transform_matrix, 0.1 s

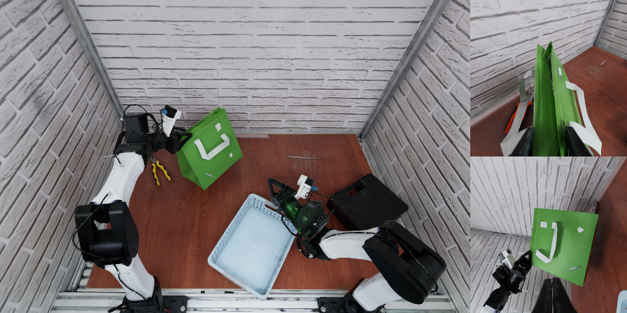R 344 -64 197, 85 52 5, 12 -9 -99, 0. L 497 235 270, 67 -65 -37, -68 -73 6, 30. Camera -103 59 886, 63 0 -78, 1 -100 1
right matrix: 0.514 0.119 0.849 0.344 -0.846 -0.091 0.525 -0.064 0.140 -0.989 0.054 0.197; gripper: 0.000
left matrix: 0.313 -0.677 0.666 0.497 -0.208 -0.733 -0.647 0.235 0.927 0.064 -0.370 0.270; gripper: 0.030

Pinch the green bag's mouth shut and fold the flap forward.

right matrix: 0.513 0.121 0.850 0.344 -0.847 -0.090 0.524 -0.064 0.140 -0.989 0.056 0.197
left matrix: 0.411 -0.713 0.569 0.515 -0.097 -0.654 -0.750 0.247 0.907 0.253 -0.338 0.252; gripper: 0.020
